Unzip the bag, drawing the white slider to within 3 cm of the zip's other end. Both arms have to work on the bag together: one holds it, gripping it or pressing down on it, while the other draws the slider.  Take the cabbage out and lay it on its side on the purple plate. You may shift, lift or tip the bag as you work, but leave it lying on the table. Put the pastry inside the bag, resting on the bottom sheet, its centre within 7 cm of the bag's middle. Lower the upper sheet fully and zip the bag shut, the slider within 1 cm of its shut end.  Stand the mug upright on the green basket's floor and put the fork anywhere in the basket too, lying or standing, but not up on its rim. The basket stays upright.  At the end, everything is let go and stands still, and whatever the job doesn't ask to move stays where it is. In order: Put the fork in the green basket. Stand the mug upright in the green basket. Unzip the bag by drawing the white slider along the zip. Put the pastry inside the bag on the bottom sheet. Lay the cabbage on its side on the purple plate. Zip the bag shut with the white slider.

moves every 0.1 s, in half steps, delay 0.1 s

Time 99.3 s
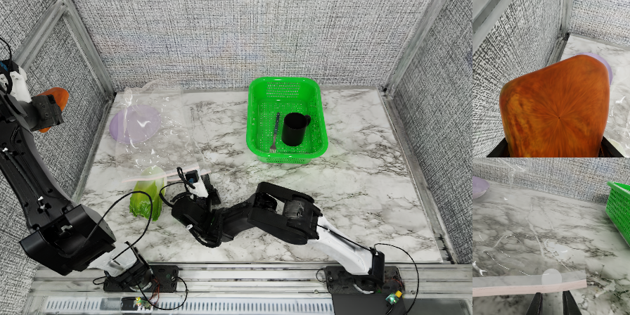C556 R469707371498518598598481506015 L379630370476568569595500532066

R488488560500496506490
R491486563
R488486560500496506490
R484486558500496506490
R487486546
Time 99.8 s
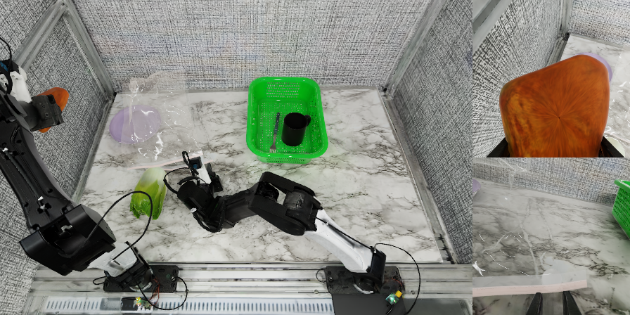C556 R469708383496520598598482508015 L379630370476568569595500532066

R488486539
R486484533501496504490
R486484533
R490484535
R489484533
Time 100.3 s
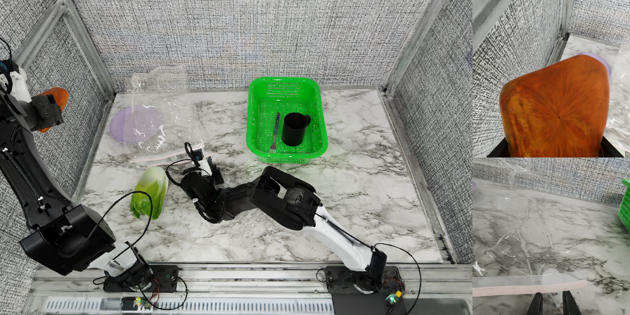C556 R470708388495522597598483509015 L379630370476568569595500532066

R489484530
R491484529501500504490
R491484529
R492484525
R493484519
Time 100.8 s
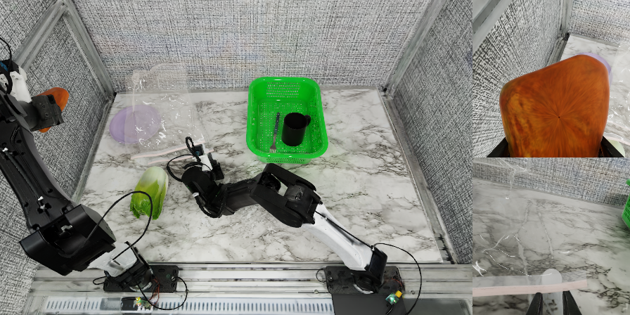C556 R469708392494523597598483510015 L379630370476568569595500532066

R490484513
R491484511
R491484511504500505490
R491484511504500505490
R492486509
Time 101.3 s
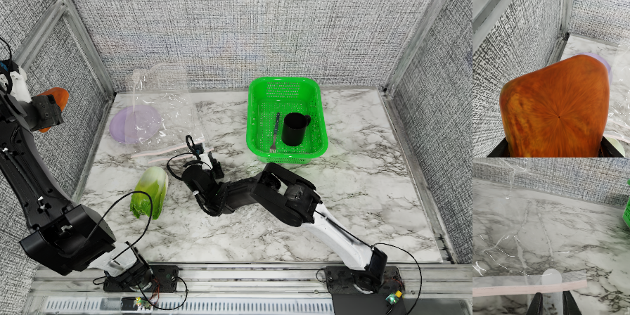C556 R469708393494523597598483510015 L379630370476568569595500532066

R494486508
R495486504
R497488503
R496490501
R498490501
